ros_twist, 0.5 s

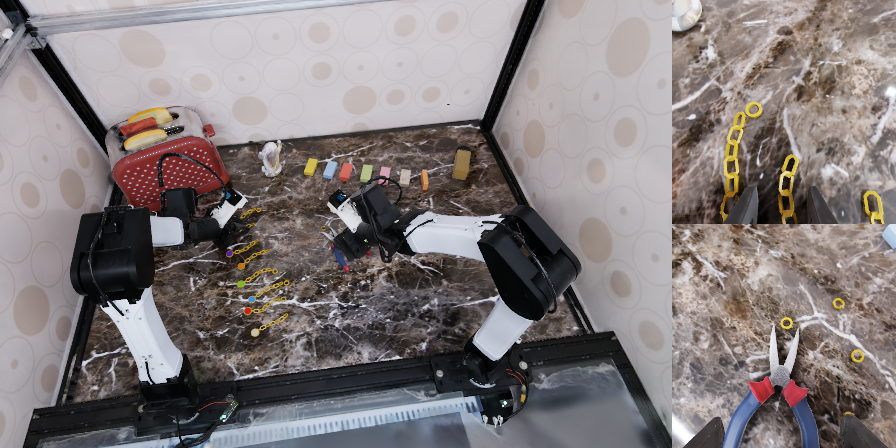R 328 -64 71, 50 41 -76, 64 -77 2, 70. L 426 207 16, 46 -61 -64, -81 -59 -2, 31. Camera -178 -2 859, 57 -4 -82, -11 -99 -2

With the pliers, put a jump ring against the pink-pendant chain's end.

right_twist: {linear: {x: -0.012, y: 0.007, z: -0.043}, angular: {x: -0.04, y: 0.09, z: -0.07}}
right_gripper: {position: 0.092}
left_twist: {linear: {x: -0.002, y: 0.000, z: -0.004}, angular: {x: 0.00, y: 0.00, z: 0.00}}
left_gripper: {position: 0.030}
